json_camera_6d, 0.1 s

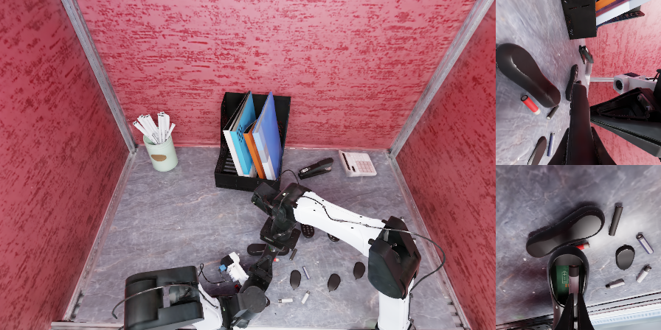R 85 251 838, -9 71 70, 89 37 -26, 3. L 58 288 824, 45 -51 74, 20 -74 -64, 20. Camera 910, 1 -65 -76
{"right": {"position": [0.085, 0.251, 0.838], "rotation": [0.448, -0.595, 0.668, 0.889, 0.374, -0.263], "gripper": 0.003}, "left": {"position": [0.058, 0.288, 0.824], "rotation": [-0.870, -0.436, 0.229, 0.204, -0.743, -0.638], "gripper": 0.020}}

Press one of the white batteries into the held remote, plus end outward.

{"right": {"position": [0.087, 0.263, 0.850], "rotation": [0.453, -0.585, 0.673, 0.889, 0.350, -0.295], "gripper": 0.003}, "left": {"position": [0.064, 0.267, 0.803], "rotation": [-0.884, -0.375, 0.279, 0.101, -0.735, -0.670], "gripper": 0.000}}
